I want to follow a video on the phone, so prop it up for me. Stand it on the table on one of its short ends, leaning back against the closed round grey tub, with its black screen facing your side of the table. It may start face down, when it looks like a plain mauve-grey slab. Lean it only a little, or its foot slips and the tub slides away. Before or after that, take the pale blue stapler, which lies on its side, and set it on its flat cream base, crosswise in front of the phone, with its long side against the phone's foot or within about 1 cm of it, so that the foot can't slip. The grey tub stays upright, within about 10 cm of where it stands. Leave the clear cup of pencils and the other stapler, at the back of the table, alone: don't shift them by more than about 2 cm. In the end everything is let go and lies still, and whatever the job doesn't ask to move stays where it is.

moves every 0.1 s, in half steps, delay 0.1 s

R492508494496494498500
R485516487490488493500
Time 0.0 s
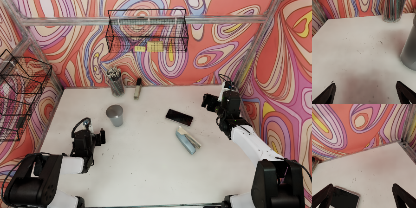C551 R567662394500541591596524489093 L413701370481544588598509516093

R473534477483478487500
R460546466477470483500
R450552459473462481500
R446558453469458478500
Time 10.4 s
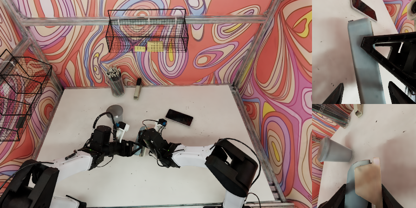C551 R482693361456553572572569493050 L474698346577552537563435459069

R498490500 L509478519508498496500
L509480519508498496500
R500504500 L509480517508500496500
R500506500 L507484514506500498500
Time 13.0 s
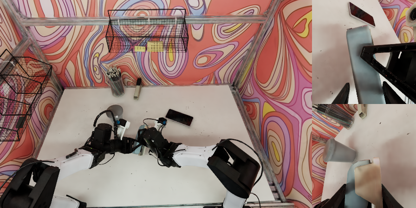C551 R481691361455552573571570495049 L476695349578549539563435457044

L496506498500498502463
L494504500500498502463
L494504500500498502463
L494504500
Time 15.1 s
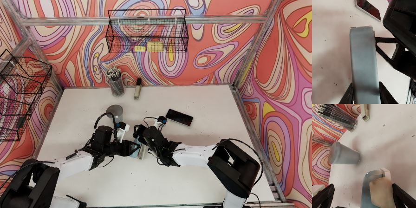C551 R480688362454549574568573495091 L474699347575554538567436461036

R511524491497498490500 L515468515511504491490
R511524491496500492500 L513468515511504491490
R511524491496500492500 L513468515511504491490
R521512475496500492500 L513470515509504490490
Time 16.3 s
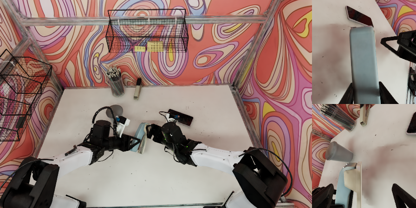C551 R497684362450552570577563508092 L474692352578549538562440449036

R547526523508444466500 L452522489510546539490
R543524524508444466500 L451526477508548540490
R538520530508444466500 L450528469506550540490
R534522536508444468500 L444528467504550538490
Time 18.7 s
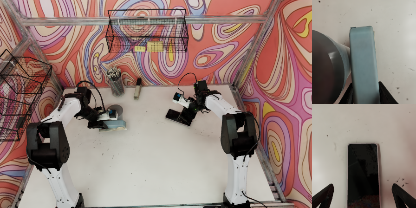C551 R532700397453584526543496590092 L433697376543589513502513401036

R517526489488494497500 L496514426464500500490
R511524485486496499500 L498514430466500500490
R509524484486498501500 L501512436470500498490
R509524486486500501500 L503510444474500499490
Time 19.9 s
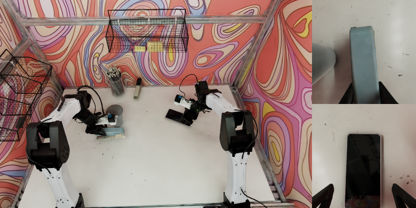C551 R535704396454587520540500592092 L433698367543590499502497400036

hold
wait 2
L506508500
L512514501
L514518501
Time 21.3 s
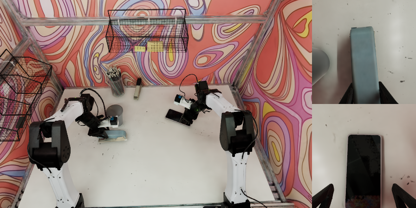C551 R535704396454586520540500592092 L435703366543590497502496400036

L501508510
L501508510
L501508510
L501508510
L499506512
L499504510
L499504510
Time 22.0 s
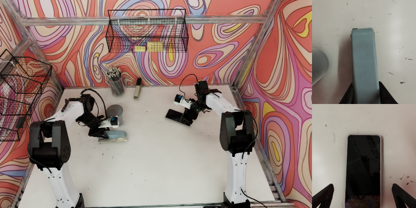C551 R535704396454586520540500592092 L435704366543590497503496400035

L500502508
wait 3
L498500508
L497500514
L499498516
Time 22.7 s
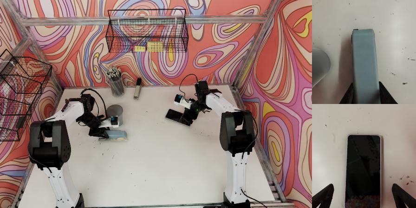C551 R535704396454586520540500592092 L435704366543590498503496400035

L499500516
L499500514
L497500514
L497500514
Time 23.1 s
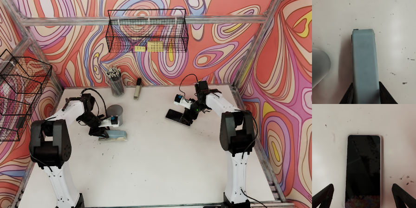C551 R535704396454586520540500592092 L435704367543590497503495400035

L499500512
L499500512
L497500512
L497500512
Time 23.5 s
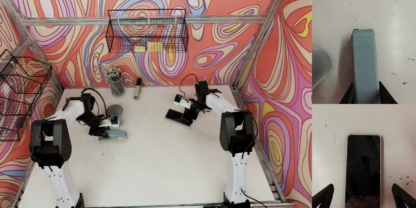C551 R535704396454586520540500592092 L435704367543590497503495400035

L499500510
L500500506
L498500504
L498500504
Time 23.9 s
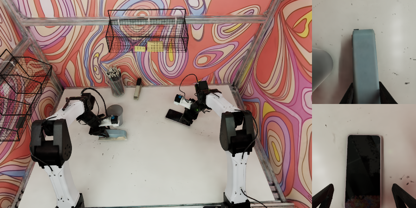C551 R535704396454586520540500592092 L435704368543590497503496400035

hold
hold
hold
hold
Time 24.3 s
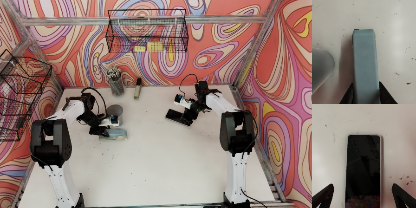C551 R535704396454586520540500592092 L435704368543590498503497400035

hold
L498500498500500500522
L498500498500500500522
L498500498500500500520
L501500482492500500500
L501500482492500500500
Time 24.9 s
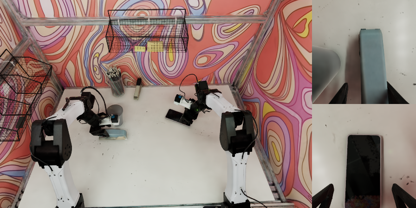C551 R535704396454586520540500592092 L435704371543590502503501400055

L501500482492500500500
L493478482492500500500
L487458481492500500500
L483430479492494500500
L477412477492484498500
L492426470488472497500
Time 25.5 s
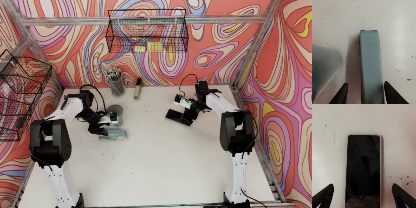C551 R535704396454586520540500592092 L433698371543590500504499400055

L510440464486460495500
L530458466482452495500
L542472466476448497500
L555478475474448497500
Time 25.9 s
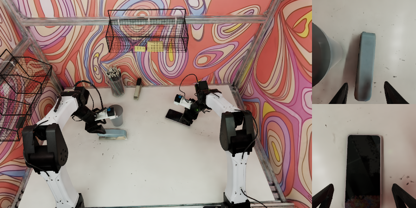C551 R535704396454586520540500592092 L434691367543590503524492403055

L559476481474448499500
L557472483476446501500
L555468485476444503500
L551464489478444505500
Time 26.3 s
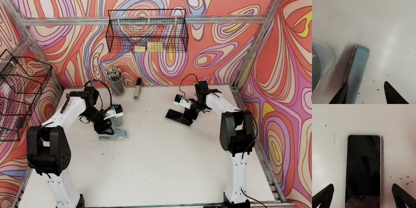C551 R535704396454586520540500592092 L443690365543590500541481411055

L545462490482446505500
L530464494488456503500
L523468491490458501500
L518468493492462502500
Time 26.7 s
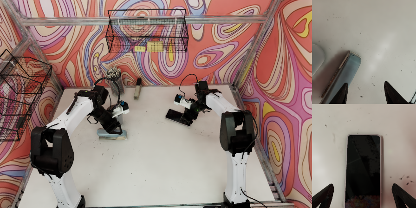C551 R535704396454586520540500592092 L451688363541591499561472426055

L518470493494466502500
L518472495496470502500
L516472497498472500500
L514472497500474500500
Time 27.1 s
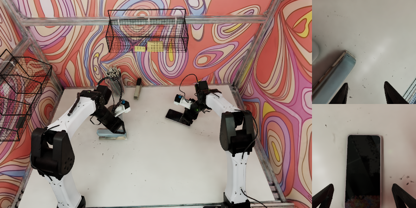C551 R535704396454586520540500592092 L454687361541591499570468436055

L514472497500474500500
L512476497502478502500
L506480498502484502500
L500484500504490502500
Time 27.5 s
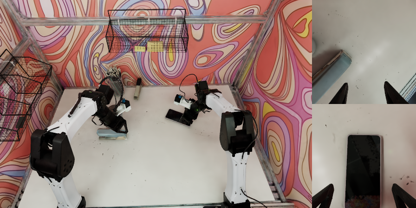C551 R535704396454586520540500592092 L457685361541591501576467444055

L498486500506494502500
L498484500506496502500
L496484500506496502500
L498486500506498500500
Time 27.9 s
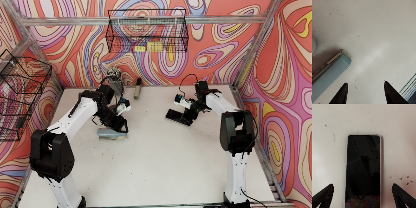C551 R535704396454586520540500592092 L457685361540592502578467446055

L498492500
hold
L500506498
L500506498
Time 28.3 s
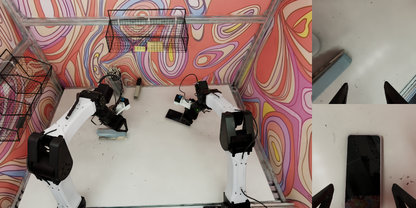C551 R535704396454586520540500592092 L456683361540592505578469446055

L500504498
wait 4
R502506498
R504512498500502500500
R504514496
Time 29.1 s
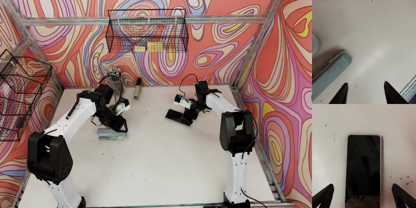C551 R535704396454586520540500592092 L456683361540592504578468446055

R504520494
R505524490
R506522492
R506524492498504500500
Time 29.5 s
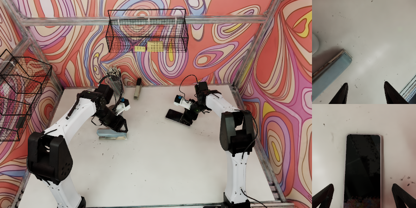C551 R535705396454586520540500592092 L456684361540592504578468446055

R506524494
R506524492
R506524494
R506526496
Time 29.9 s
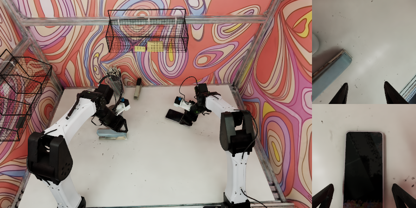C551 R535708396454586521540500592092 L456684361540592504578468446055

R506524496
R506528494
R506530492
R506530492
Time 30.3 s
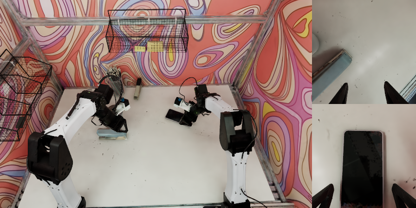C551 R535709396454586521540499592092 L456684361540592504578468446055

R506530494
R506530494
R506528492
R506530492
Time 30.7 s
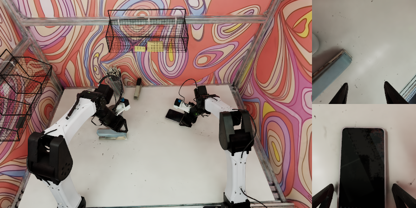C551 R535712396454586521540499592092 L456684361540592504578468446055

R506530492
R506528492
R506530492
R500500500500500500500
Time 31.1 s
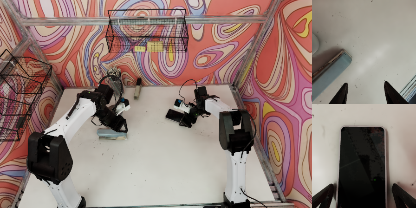C551 R535712396453586522541499591092 L456684361540592504578468446055

hold
hold
hold
R502500500500500500460 L506498500496492500537
R502500500500500500460 L512498499494486500537
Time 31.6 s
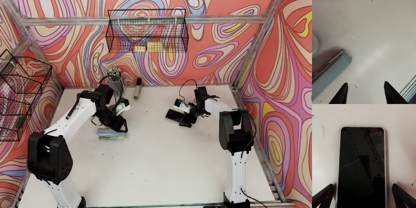C551 R535712396453585522541499591083 L456684361540592504578468446064

R502500500500500500460 L520494497488472501520
R502500502500500500460 L524492497484462501500
R500500502500500500460 L524484499482454501500
L520478503482448503500
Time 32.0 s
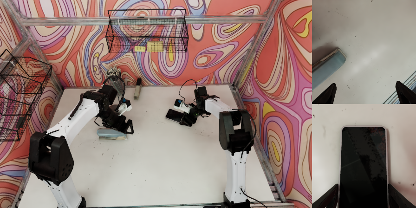C551 R535712396453586521541500591074 L460683359540592503583465457092

R492484494504502502490 L516472505482446501500
R483466485506504502490 L516470505480444501500
R464454466512508505490 L512474503480448501500
R449442449516512507490 L512474503482452501500
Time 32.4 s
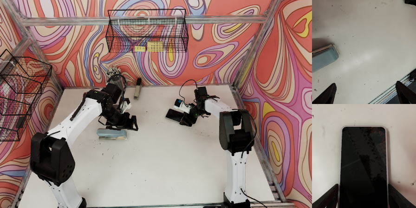C551 R535712396453585523542499591074 L465680358540592504590462481092

R435432442519512511490 L508478502484458501500
R423422448527514513490 L510480501486460501500
R422412466537516514490 L510480503486460501500
R427406478543520516490 L512480503488462501500
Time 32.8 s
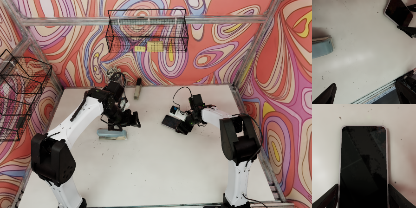C551 R528712382456586525547498588074 L468677358540592505592460501092

R429404482547522519490 L514480505488460501500
R429400486553524521490 L518482505488460501500
R434396492555524521490 L518484505488460501500
R434396490557526523490 L524490507488460501500
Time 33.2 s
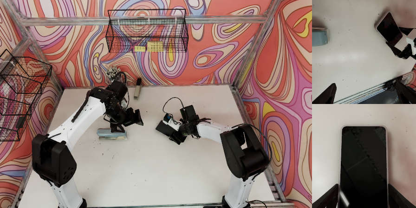C551 R519710370458584535553491584074 L471675356540591505589460519092

R437396489561526525490 L528498509488458503500
R443398489559526525490 L531502512490460503500
R447400485559526529490 L539516516490462507500
R450398491556526533490 L543528520491462510500
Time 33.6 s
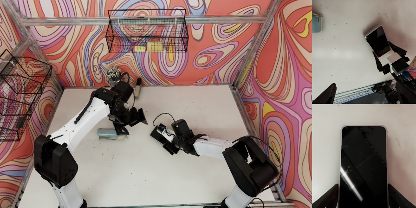C551 R511709357462578550558478578074 L478673354539592506584462538092

R456396496554524535490 L541534522491466510500
R460398500550522535490 L535534522493468510500
R464400504544520534490 L523522525496472508500
R467402510542518534490 L517516525498476508500
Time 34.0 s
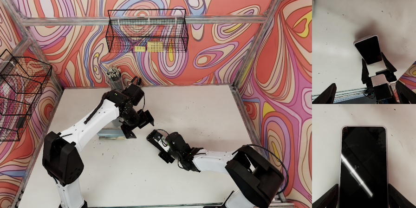C551 R508708351463571560562471573074 L484678354536593505581466549092

R469402512538516532490 L511510525498480506500
R471404516536516532490 L509512521500482506500
R471404516534514532490 L507512518500484506500
R471404516534514534490 L507514516500486508500
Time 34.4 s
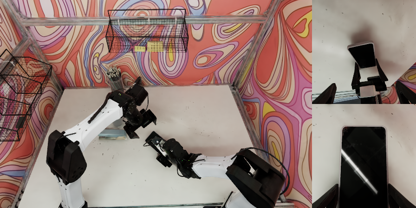C551 R506707347464567565565468569074 L487678355535594506577468555092

R473404517534512534490 L507514516498488508500
R471404516534512534490 L507514518498488508500
R473404521532512534490 L501514516500490506500
R477406525530510532490 L497512514500492506500
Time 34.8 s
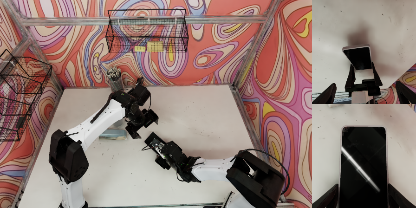C551 R505706345464564568566466567074 L489678355534594507574469559092

R479408527528510532490 L495512512500494506500
R481410527526510531490 L495512512500496506500
R481410527526510531490 L495512512500496508500
R479410527526508531490 L495512512500498506500
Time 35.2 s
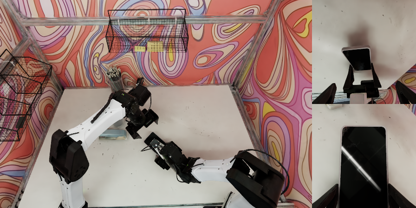C551 R505706345465563569567466566074 L488679356533594507574469560092

R479416525526506529490 L496508508
R477432521521504525490 L496502502
R481454515515502519490
R485472511509500513490
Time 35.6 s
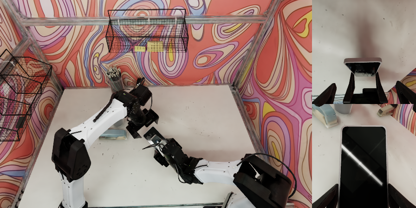C551 R503698347462554575572467561074 L488680357532595508574471561092

R490482507506500508490
R492488506504500506490
R496494502
hold
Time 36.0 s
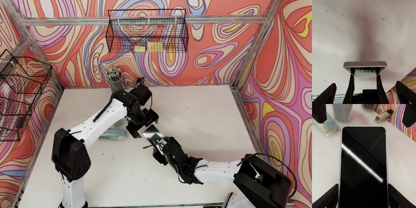C551 R502695349460550577574468559074 L488680357531595507574471561092

hold
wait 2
L510516501
L516530499502500500500
L518540499
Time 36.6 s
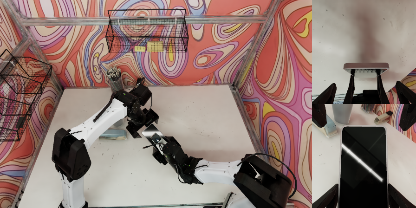C551 R502695349460549577574468559074 L488680357531595507574471561092

L516536497
L514532501
L512528505
L510530505
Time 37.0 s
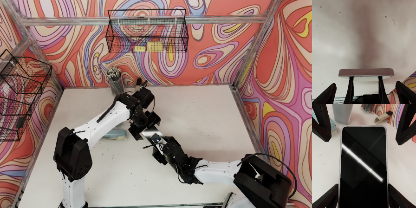C551 R502695349460549577574468559074 L490684357531595507574471560092

L510532503
L508532500
L508530500
L508528500
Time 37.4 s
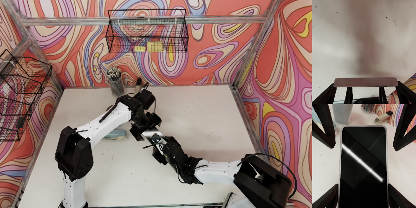C551 R502695349460549577574468559074 L491687357531595508574471560092

L508524498
L504520498
L502516496
L502514498
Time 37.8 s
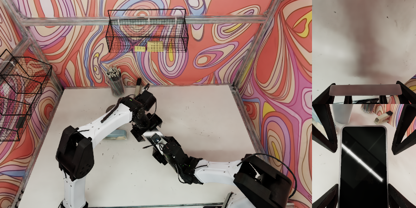C551 R502695349460549577574468559074 L492689358531595508574470560092

L500514496
L500514496
L500510496
L502504498
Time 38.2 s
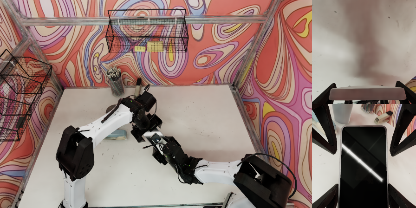C551 R502695349460549577574468559074 L492690357531595508574471560092

hold
hold
hold
hold
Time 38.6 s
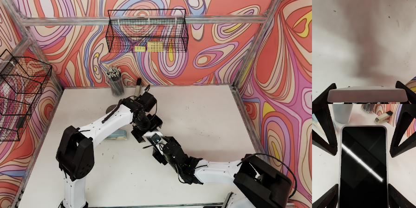C551 R502695349460550577574468559074 L492690357531595508574471561092

L498500500500500500460
L498500500500500500460
L498500500500500500460
L498500500500500500460
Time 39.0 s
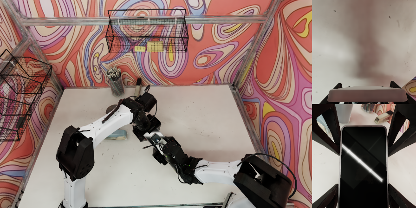C551 R502695349460550577574468559074 L492691357531595508574471561074

L498500500500500500460
hold
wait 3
R500500502500500500520
R500498502500500500520
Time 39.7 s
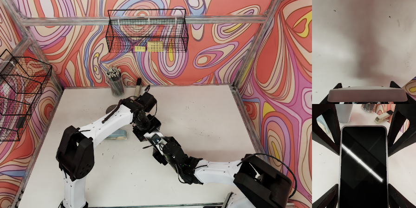C551 R502695348460550577574468559074 L493691357531595508574471561074

R500498502500500500518
R504512496496500494500 L508488502
R506520494494500492500 L514480505504502492490
R508522494494500492500 L514478505504502492490
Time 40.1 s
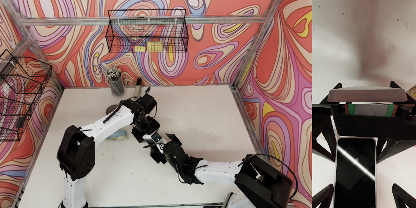C551 R501692349458546578575470558092 L490693356527596507575475562074

R517510477494500492500 L512480507504502492490
R526498461494500492500 L512480507504502492490
R534482462486494501500 L512480507504502492490
R544482470475490511500 L512480507504502492490
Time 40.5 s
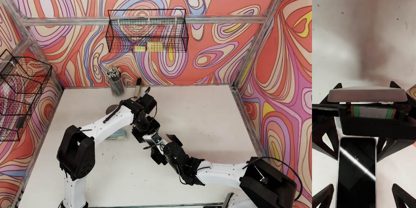C551 R502689347457546578575470559092 L491693356527596507575474562074

R543502490463486514500 L495476510510504499490
R536522500455480516500 L479474513514508503490
R520532501451474517500 L455462520523514511490
R504520498453468524500 L432448526531518518490
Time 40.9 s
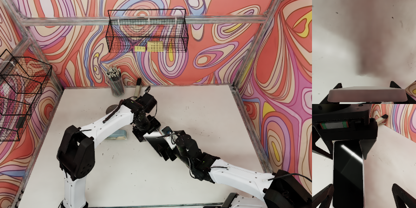C551 R510685349452551572576484563092 L491692357529595508576472558074

R490512491465470522500 L431452524529514518490
R489514489465470522500 L421452520529516522490
R493522490461470522500 L415456513529518524490
R492518492465474518500 L424472504523516523490
